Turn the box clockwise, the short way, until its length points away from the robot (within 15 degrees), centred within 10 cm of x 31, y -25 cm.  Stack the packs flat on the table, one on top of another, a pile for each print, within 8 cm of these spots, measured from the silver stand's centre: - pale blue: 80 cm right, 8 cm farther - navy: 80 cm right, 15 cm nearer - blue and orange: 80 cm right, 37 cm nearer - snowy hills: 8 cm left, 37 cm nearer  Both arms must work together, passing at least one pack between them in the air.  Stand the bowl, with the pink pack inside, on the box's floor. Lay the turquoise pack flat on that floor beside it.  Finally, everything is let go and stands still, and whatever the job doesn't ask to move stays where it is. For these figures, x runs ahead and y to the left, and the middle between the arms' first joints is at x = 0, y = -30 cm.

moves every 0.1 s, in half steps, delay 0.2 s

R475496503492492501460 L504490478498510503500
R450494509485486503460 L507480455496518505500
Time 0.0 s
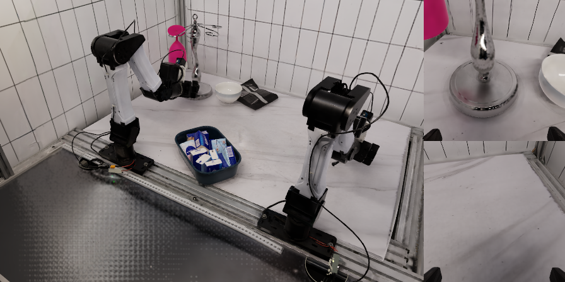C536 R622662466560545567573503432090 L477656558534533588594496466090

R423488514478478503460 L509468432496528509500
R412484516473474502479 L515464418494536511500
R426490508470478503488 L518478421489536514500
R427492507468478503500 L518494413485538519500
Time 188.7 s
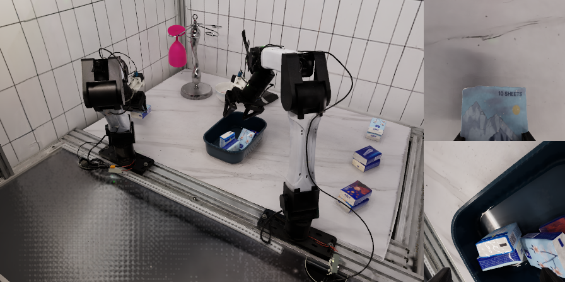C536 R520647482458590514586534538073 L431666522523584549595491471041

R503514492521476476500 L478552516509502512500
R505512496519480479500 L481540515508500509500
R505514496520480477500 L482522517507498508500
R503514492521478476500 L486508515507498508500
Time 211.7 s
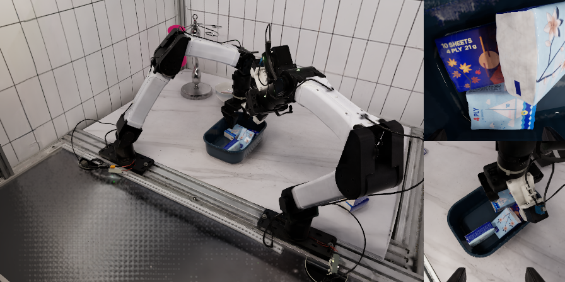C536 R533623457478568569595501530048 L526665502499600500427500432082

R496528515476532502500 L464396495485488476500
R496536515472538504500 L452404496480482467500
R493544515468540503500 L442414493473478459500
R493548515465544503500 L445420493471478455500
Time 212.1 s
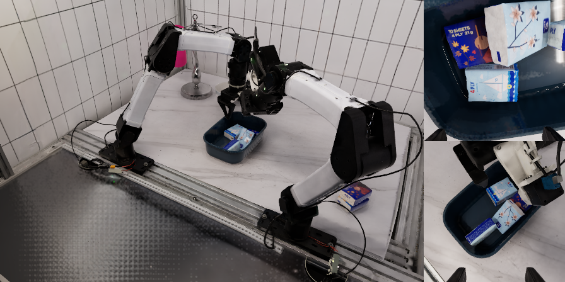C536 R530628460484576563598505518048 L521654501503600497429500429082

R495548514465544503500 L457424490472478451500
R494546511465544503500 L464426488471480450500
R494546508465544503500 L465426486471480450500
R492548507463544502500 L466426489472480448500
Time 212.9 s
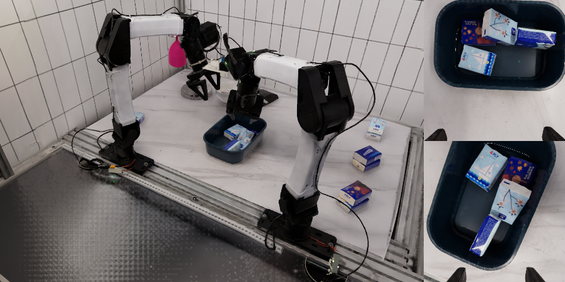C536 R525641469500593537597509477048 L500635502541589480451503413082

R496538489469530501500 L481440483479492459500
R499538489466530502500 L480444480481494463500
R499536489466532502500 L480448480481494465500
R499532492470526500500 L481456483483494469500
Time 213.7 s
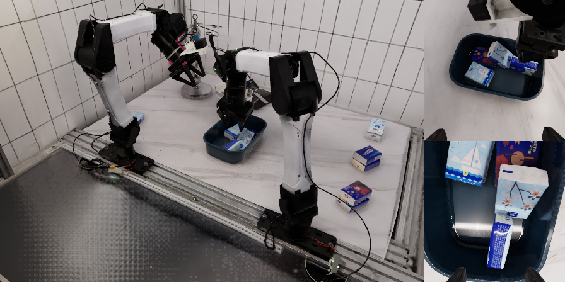C536 R519652475502599513586505448048 L490623502567569475465500406082

R506526479474518498500 L503482490499502489500
R504524478474516498500 L503484492497502490500
R503524482474516498500 L502484494499500492500
R505524481474516498500 L501488496499500494500
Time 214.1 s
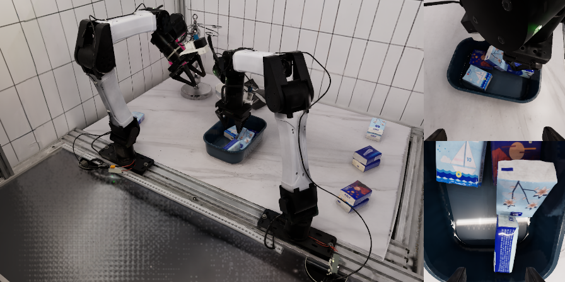C536 R518655477501600505580502440048 L491622501569568473464499407082

R507520478477512497500 L500492497
R509514474481508495500
R511510473484504495500
R511510476485504493500
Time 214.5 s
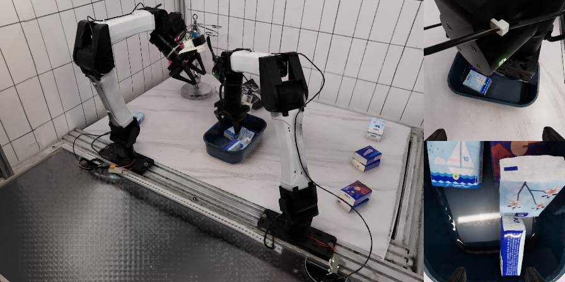C536 R517657478500600499577500436048 L491620500571565472464500407082

R511510476486502495500
R513510477486502495500
R510508480488502496500
R509508484490502497500
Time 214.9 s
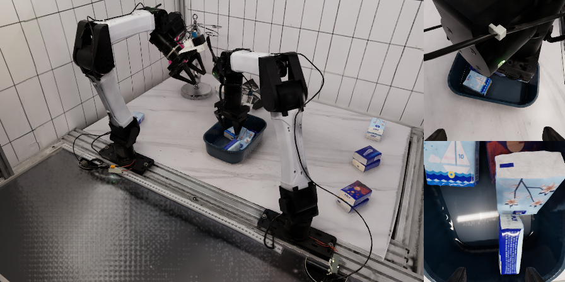C536 R517657477500600497576498435048 L491620500571565472464500407082

R504506491494500498500
R502502497
hold
hold
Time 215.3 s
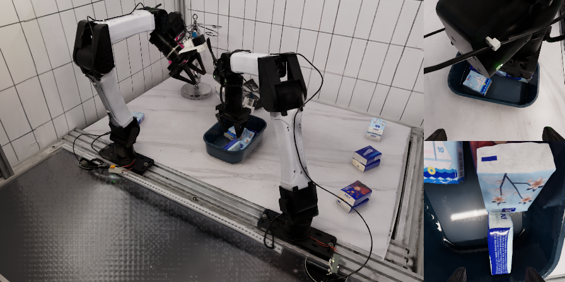C536 R519659475502600492575493434048 L491620500571565472464500407082

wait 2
R500500497498498509500
R502502494495496516500
R504506491493496525500
R505508486493494530500
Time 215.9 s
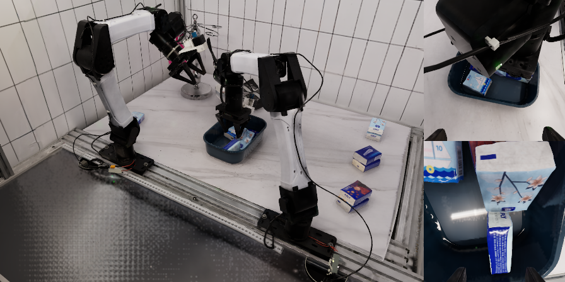C536 R519659475500600491575494434048 L491620500571565472464500407082

R494520488496492525500
R485522493504492518500
R481522498507492513500
R482518501510494510500
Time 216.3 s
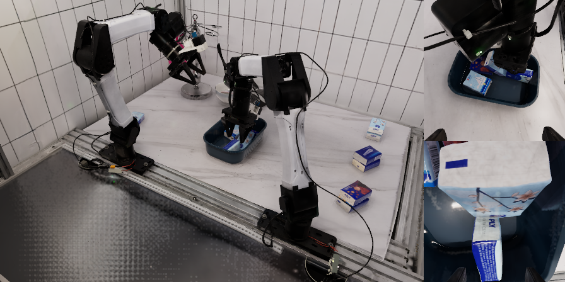C536 R522663473491598484575496434048 L491620500571565472464500407082

R482514504511494509500
R483510502511496506500
R483508502509496504500
R486506502509496504500
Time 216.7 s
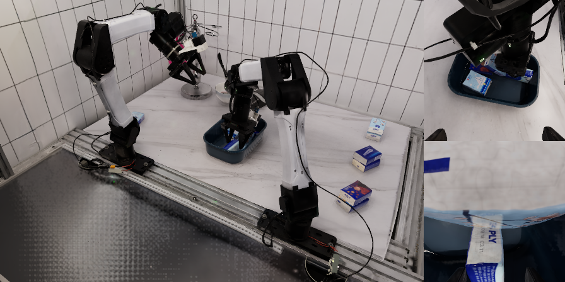C536 R521668472489598483575498434048 L491620500571565472464500407082

R487506500508496503500
R488510499508496503500
R488506499508496503500
R488502499505496504500
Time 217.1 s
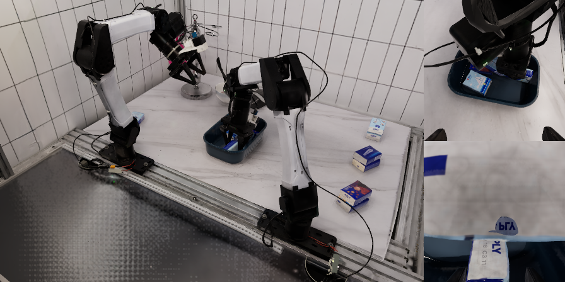C536 R520671472488598485576499435048 L491620500571565472464500407082

R490496500505498504500
R492494501505498504500
R492494501506498502500
R492494501506498502500
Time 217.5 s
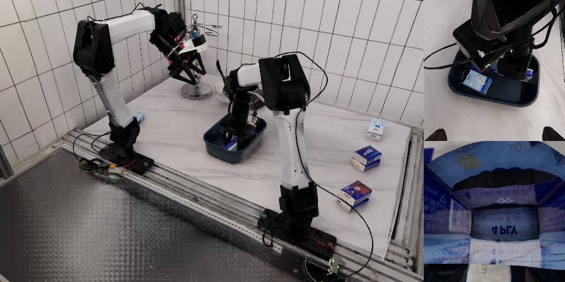C536 R520672472488598485576499435048 L491620500571565473464500407082

R493494500
R496492499
R497490500
R499492502
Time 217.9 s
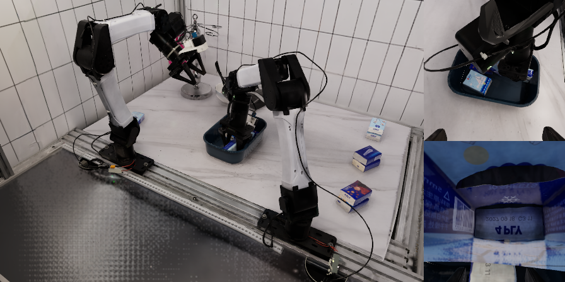C536 R519672472488598486577500436048 L491620500571565473464500407082

hold
hold
hold
hold
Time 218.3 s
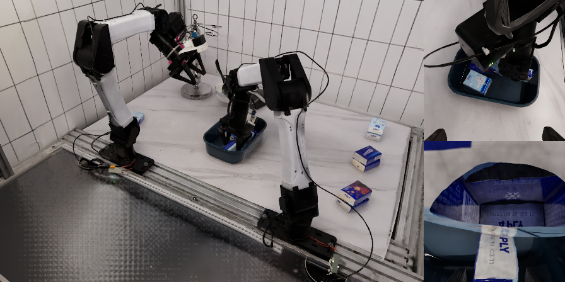C536 R519671472487598488577502436048 L491620500571565473464500407082

R501502498498500499462
R501502498499500502462
R500502500499500502480
R500502500500500500493
R500502500500500500493
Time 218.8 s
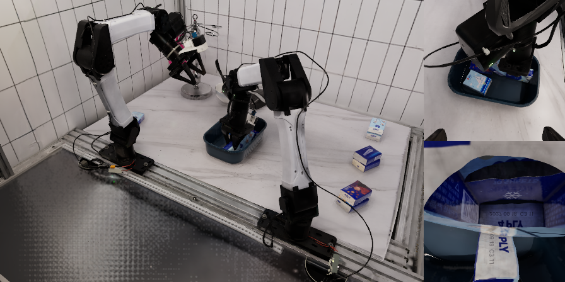C536 R518671472487598488577502436017 L491620500571565473464500407082

R500502500500500500493
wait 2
R500480500
R500458500
R500422500
R499388502
R500370500
R503370492
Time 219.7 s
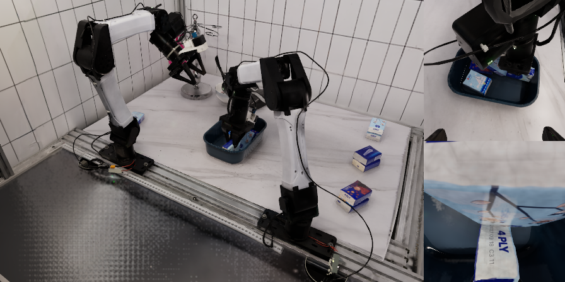C536 R518667472487598487577502436017 L491620500571565473464500407082

R508412483494500498490
R510454477491500496504
R510484477490500497500
R507490485492500497500
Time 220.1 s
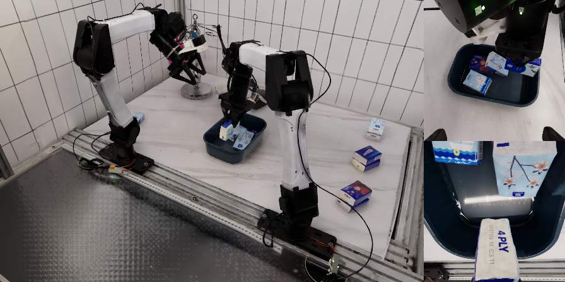C536 R517650474485599491577506436017 L491620500571565473464500407082

R505490494
R502490497
R502492501
R502496501
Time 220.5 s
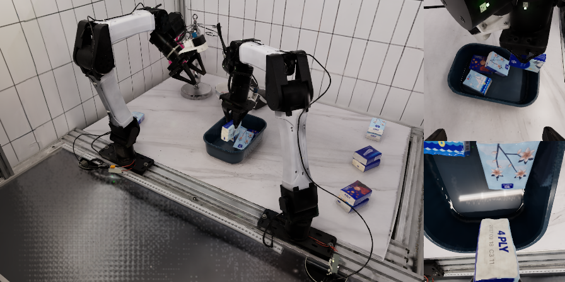C536 R518649472487598487577502436017 L491620500571565473464500407082

hold
hold
hold
hold
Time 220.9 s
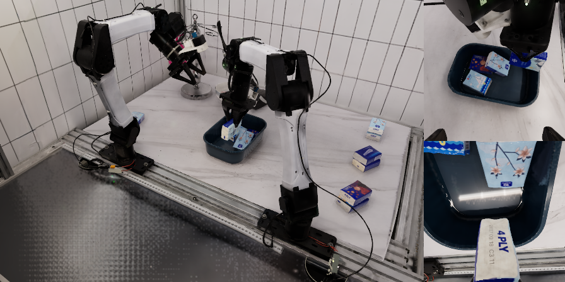C536 R518648472487598487577502436017 L491620500571565473464500407082

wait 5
R510490503508502506500 L520500490499508494507
R520480503517504511500 L540500480497516490507
R532466502527506518500 L566500470497524485500
R540448503536506522500 L583496460496530479500
R528450509534504521500 L573490468496524479500
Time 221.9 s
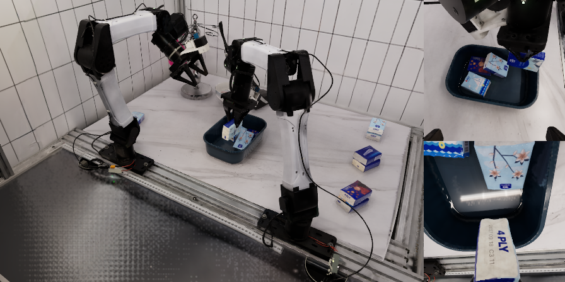C536 R520647471485598489575504435017 L493621499570565469460500408088

R526452512537502521500 L576486467494524475500
R525460514536502522500 L581482466494526475500
R523468510531502519490 L574480469494524475500
R526458512534502521490 L581478464495526474500
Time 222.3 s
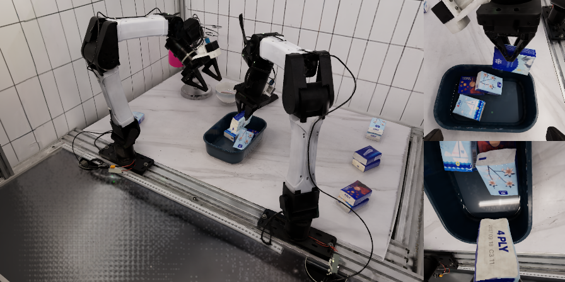C536 R527640471476597505571521432017 L504623493568560458448500415088

R525452514539502522504 L582476462493528472500
R521458511535500520500 L576476467494526475500
R523456513537502521500 L574478466494526475500
R517460513535500520500 L566480467494524475500
